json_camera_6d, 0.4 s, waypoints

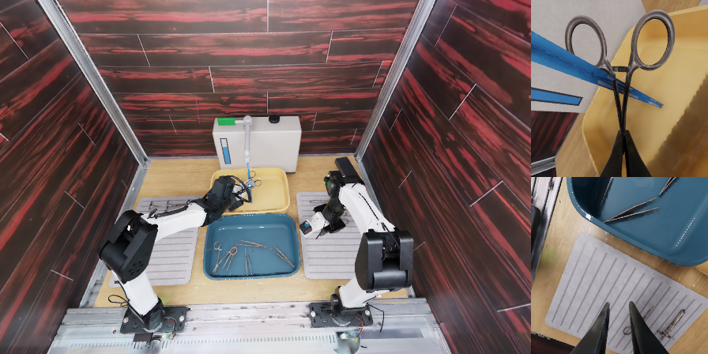R 198 195 826, -20 71 68, -46 -68 57, 24. L -114 54 941, 25 -25 93, 52 85 9, 5. Camera 894, 0 -63 -77
{"right": {"position": [0.198, 0.195, 0.826], "rotation": [-0.865, 0.196, -0.462, -0.460, -0.677, 0.574], "gripper": 0.024}, "left": {"position": [-0.114, 0.054, 0.941], "rotation": [0.818, -0.461, -0.346, 0.518, 0.850, 0.092], "gripper": 0.005}}

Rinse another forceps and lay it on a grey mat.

{"right": {"position": [0.197, 0.195, 0.826], "rotation": [-0.865, 0.198, -0.461, -0.462, -0.673, 0.578], "gripper": 0.024}, "left": {"position": [-0.177, 0.082, 0.916], "rotation": [0.872, -0.398, -0.285, 0.404, 0.914, -0.040], "gripper": 0.000}}
